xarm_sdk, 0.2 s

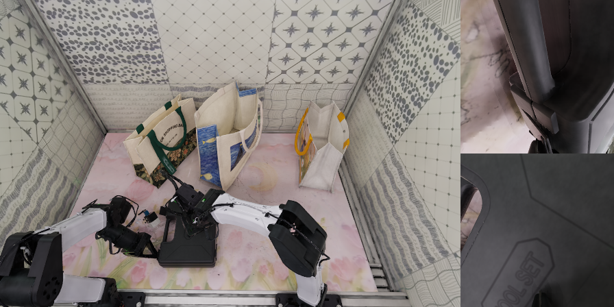R 223 57 80, 16 29 -94, 52 -84 -17, 0. L 137 191 47, -20 -65 -74, -20 -71 68, 0. Camera -112 -74 885, 63 2 -77, 1 -100 -1
right.set_servo_cartesian([223.4, 57.3, 79.8, -169.7, -16.5, 28.7])
right.set_gripper_position(0)
left.set_servo_cartesian([136.7, 191.5, 47.0, 137.3, 0.9, -16.4])
left.set_gripper_position(0)

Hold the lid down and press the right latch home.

right.set_servo_cartesian([219.3, 50.2, 55.1, -171.1, -14.0, 29.1])
left.set_servo_cartesian([141.7, 176.6, 51.6, 134.9, 0.3, -14.4])
